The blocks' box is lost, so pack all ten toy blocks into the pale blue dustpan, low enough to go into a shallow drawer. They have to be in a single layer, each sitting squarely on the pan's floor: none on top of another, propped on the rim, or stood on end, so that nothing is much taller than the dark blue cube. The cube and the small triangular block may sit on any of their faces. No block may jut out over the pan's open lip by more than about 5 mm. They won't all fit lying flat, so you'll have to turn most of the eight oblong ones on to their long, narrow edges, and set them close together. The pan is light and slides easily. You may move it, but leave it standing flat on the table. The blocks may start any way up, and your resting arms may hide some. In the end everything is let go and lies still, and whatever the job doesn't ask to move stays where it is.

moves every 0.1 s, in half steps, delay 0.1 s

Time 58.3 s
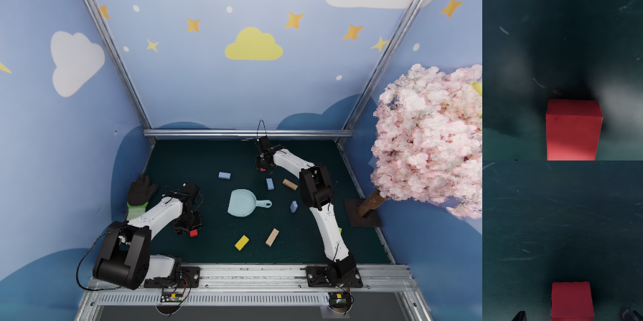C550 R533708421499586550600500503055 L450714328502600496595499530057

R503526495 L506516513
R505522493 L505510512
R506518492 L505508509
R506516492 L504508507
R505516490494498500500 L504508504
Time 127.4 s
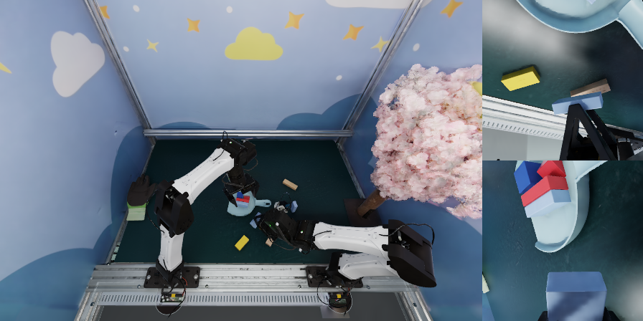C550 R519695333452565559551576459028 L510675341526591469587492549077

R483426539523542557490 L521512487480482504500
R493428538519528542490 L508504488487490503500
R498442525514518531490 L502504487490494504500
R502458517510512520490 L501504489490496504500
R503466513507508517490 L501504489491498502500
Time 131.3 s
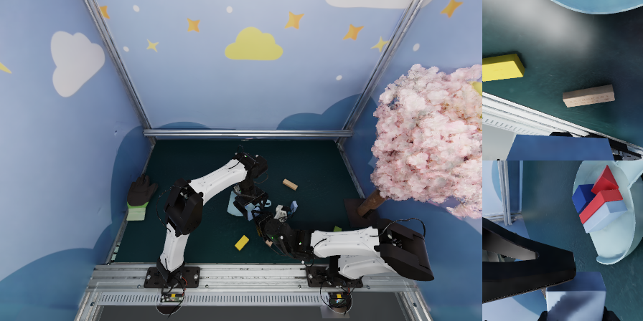C550 R518687337452546575523589461028 L517685335526590465583497556078

hold
hold
hold
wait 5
L500502500500500500472
L500502500500500500472
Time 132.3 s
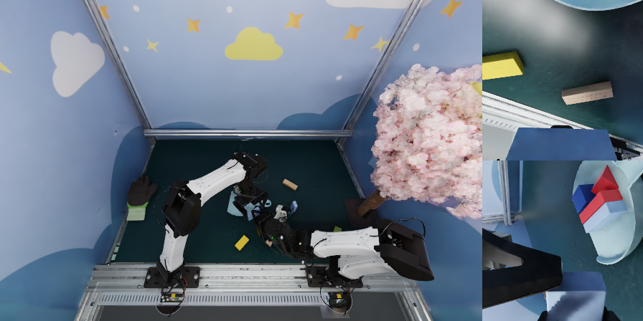C550 R518687337452546575523589461028 L517684335527590465583497555065

L500502500500500500485
L501502501499500499492
L501502501499500499492
L501502501499500499492
R497498500499498501517
R497498500499498501517
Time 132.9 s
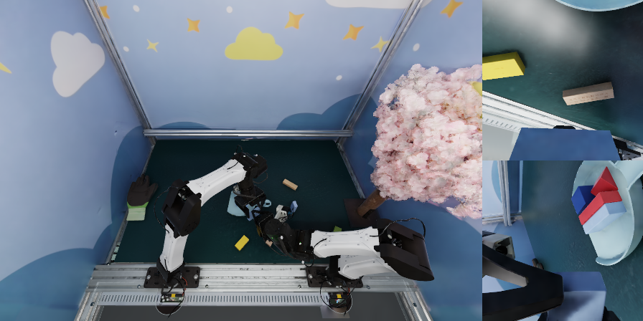C550 R518687337452546575523589461031 L517685335527590465583497555059

R497498500500498500513
hold
hold
hold
R509492489 L497502500
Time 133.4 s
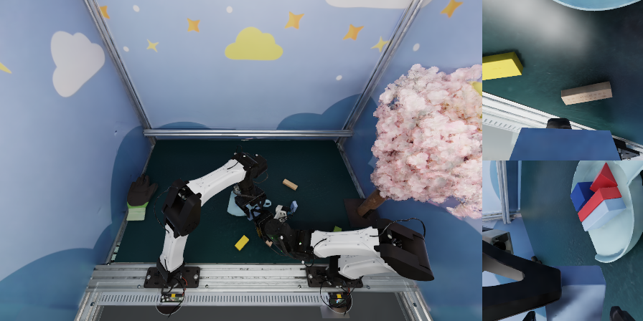C550 R517687336451546574523589460044 L517684335527590465583496555059

R517486477 L496504504
R528478465 L492508509
R535482458 L488510516
R540504470487502485507 L480510526508514503490
R544524483476500470507 L473510532517528507490
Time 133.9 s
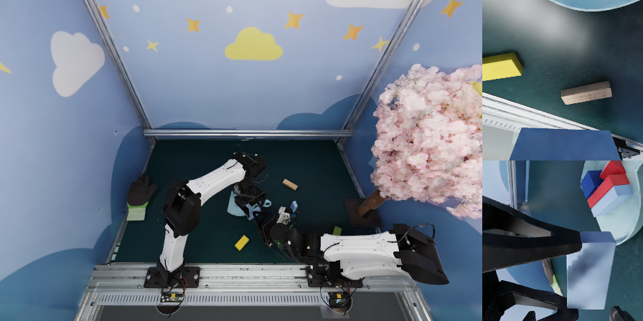C550 R520681330447544572522590462047 L517684336528590465584495554059

R546542489462494454500 L463510543529550512490
R544542483449486446500 L457506557539566514490
R547550475439480440500 L451510565546576516490
R552564465433476434500 L443514569550580517490
R557580455429472426500 L442524570550582520490
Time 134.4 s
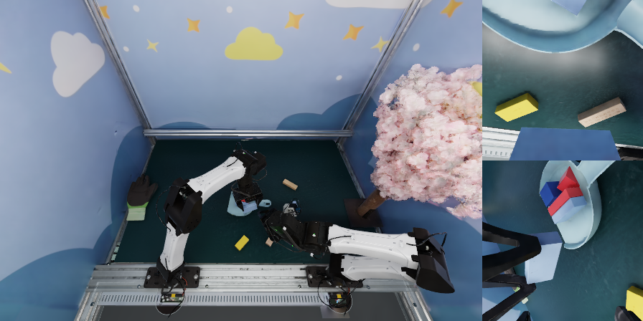C550 R526684331460573555546568443050 L511686342514596476598491519059

R563584450428468425500 L444530573550582517490
R564578449428468428500 L458530558540562512490
R564572449429470432500 L474522549531540505490
R557558452438474442500 L490508541524520500490
R551546455449478452500 L498500534520510498490
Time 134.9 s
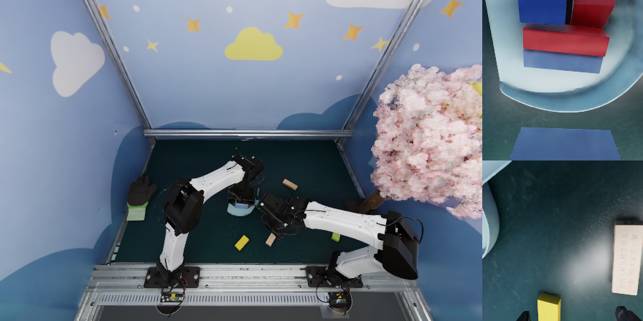C550 R533697328491598515574517435050 L504696348500599489599498483059

R540524464467484468500 L497492527516504497490
R530510474479490479500 L496488522514502498490
R521502481487496488500 L494484521511502498490
R515500490491500490500 L495482518511500498490
R513502491492502491500 L495482518511500498490
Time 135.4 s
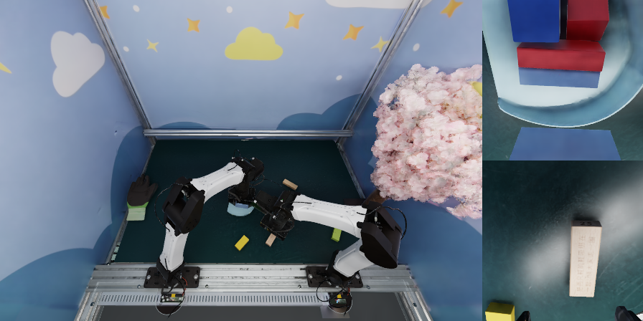C550 R536699325500600503579502439050 L504698349500600491598498481059

R513502494493502493500 L495482518511500498490
R512504495495502494500 L495482515510500499490
R507502496496500496500 L495488510507500499490
R503502497 L497496505
hold
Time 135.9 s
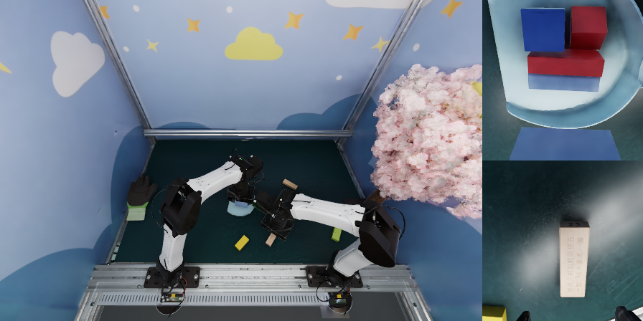C550 R538700324504600500579497439050 L503695351502600496598498481059

hold
hold
hold
R501522501 L493502495503492500490
R504544502 L486500493504486499490
R504562502 L488498495504486499490
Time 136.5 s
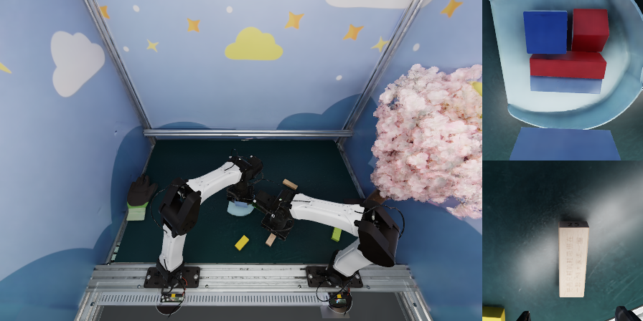C550 R538701324503600500579497439050 L502696350501600496598499482059

R503570500 L497494503506490498490
R496560504 L502514506503492497490
R493550507504500504500 L501536501501494499490
R494538505504500504500 L500544500
R496530504 L503544503
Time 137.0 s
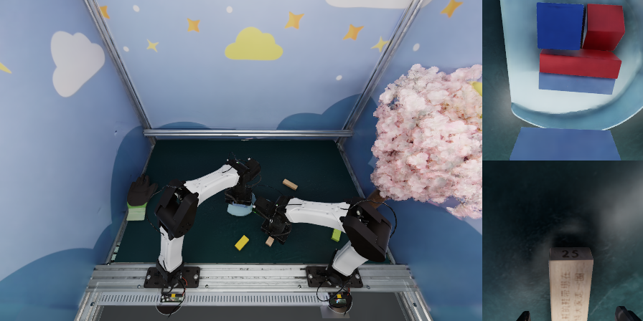C550 R538711324505600499579496439050 L500699349501600497599499484059

R497520503 L508536509
R500516500 L509536510
R504512499 L511536512
R506512498 L511538512
R506510498 L511542512
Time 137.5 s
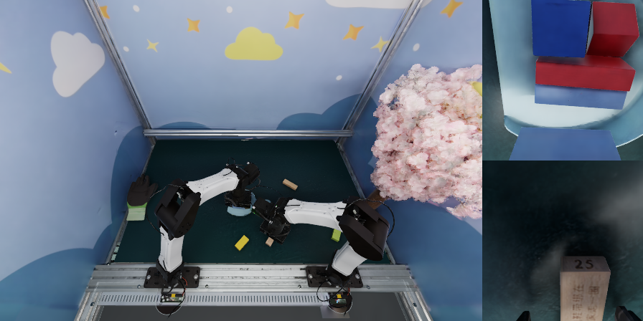C550 R537713325503600500579498439050 L501703350503600500599497484059

R506510498 L509546510497496503490
R506508498 L505548506496496504490
R504506499 L504544504496496504490
L501538501496496504490
L501534501496496504490
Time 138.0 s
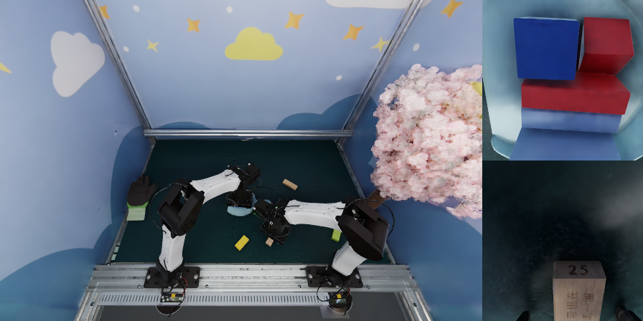C550 R538714324504600500579497439050 L503707352504600501599496484059

L499532499494496505490
L499530499494496505490
L497528497494496505490
L499526499494496505490
L497526500494496505490
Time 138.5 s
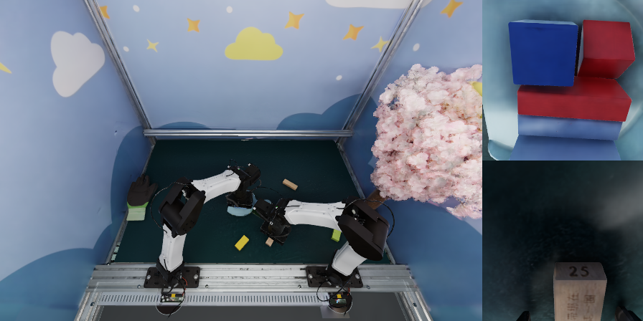C550 R538714324503600500579497439050 L503708352504600500599496485059

L499522499496496504490
L500510500
hold
hold
hold
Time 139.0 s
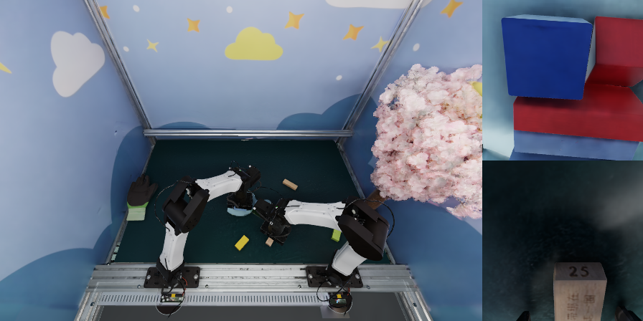C550 R538714324503600500579497439050 L502711352502600498599498486059

hold
R500500500500500500464 L501498501500500500514
R500500500500500500464 L501498501500500500512
R500500500500500500480 L501498501500500500508
R500500500500500500492
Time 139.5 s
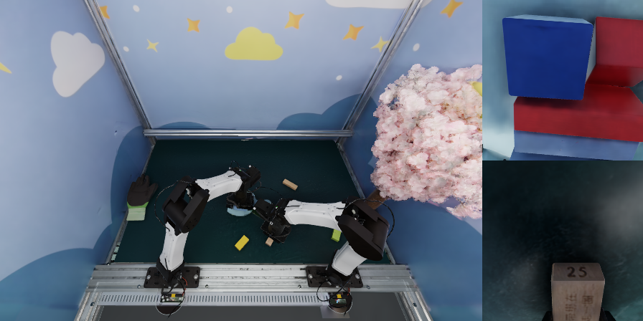C550 R538714324503600500579497439023 L502711352502600498599498487070

R500500500500500500492 L503498503
R500500500500500500491 L503498503
R500478500 L501492501
R500456500 L500488497
R500422500 L499478496
R496392504 L498472491
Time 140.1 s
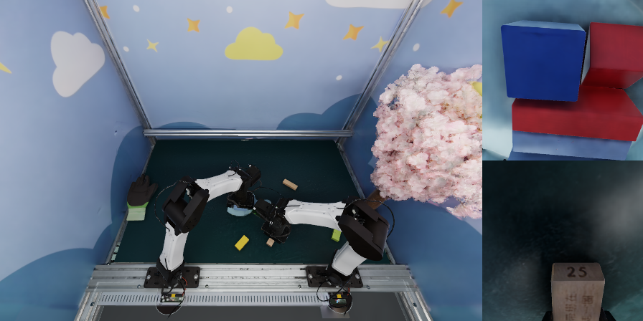C550 R539712324506600498579494439023 L503710352502600499599498487070

R487400509512500513490 L496454493
R487426509516500521490 L498438491
R482450510521500530490 L496422493
R472456517527500537490 L495412491
R457456524534500547490 L496418480495488497523
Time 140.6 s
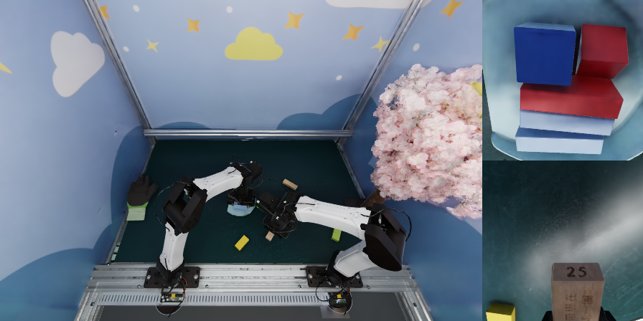C550 R537699325494600507579509440023 L504703353502600498599498487070

R447450534538500555490 L498428470489474494523
R438448539542500559490 L503432458478452490512
R435448541543500561490 L509430447468436485500
R431446542544500562490 L515426444464424484500
R429440547546502564490 L514428440460420482500
